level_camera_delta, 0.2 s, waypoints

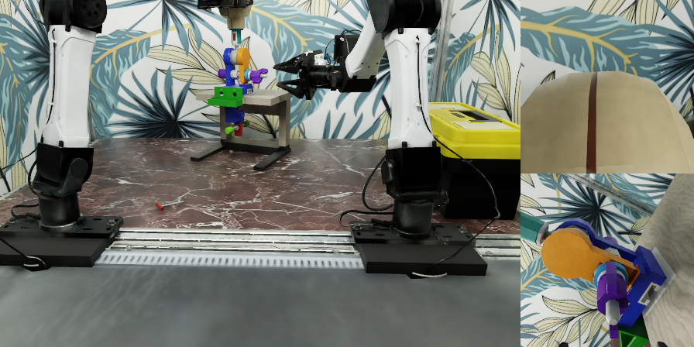R 51 112 1110, -91 1 41, 19 90 38, 48. L -65 -70 1153, 44 18 88, 89 -1 -45, 90. Camera 354, 0 32 95, 100 0 0

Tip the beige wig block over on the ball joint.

R488498507504500500499 L500500500
